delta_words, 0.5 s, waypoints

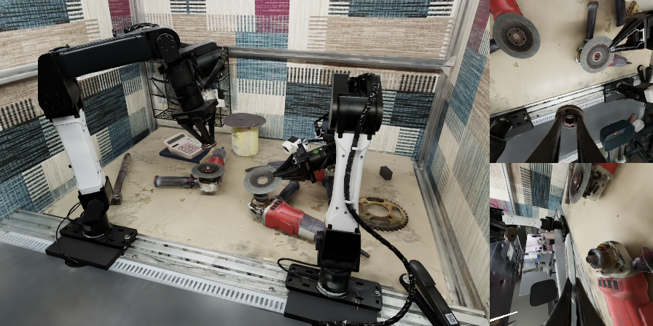R 89 454 762, -93 37 -8, 34 91 22, 8. L -96 336 737, 30 95 0, 85 -27 -45, 20. Camera 600, 0 48 88, 100 1 0

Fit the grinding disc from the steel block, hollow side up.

R down 28 away 6 tipnear 3 close 8 L right 0 tipaway 0 close 20
